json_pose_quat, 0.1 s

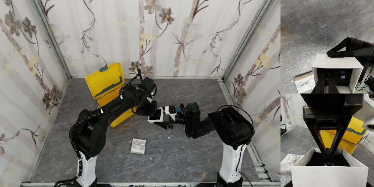R 336 -25 123, 16 98 -8, 98 -15 16, 68. L 336 2 145, 10 -43 -90, -20 -89 40, 7. Camera -137 79 879, 64 -1 -77, -1 -100 1
{"right": {"position": [0.336, -0.025, 0.123], "rotation": [0.398, -0.518, -0.519, -0.551], "gripper": 0.068}, "left": {"position": [0.336, 0.002, 0.145], "rotation": [0.214, 0.970, -0.087, 0.072], "gripper": 0.007}}

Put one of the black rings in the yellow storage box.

{"right": {"rotation": [0.399, -0.519, -0.518, -0.551], "gripper": 0.065}, "left": {"position": [0.331, 0.014, 0.165], "rotation": [0.211, 0.971, -0.094, 0.069], "gripper": 0.000}}
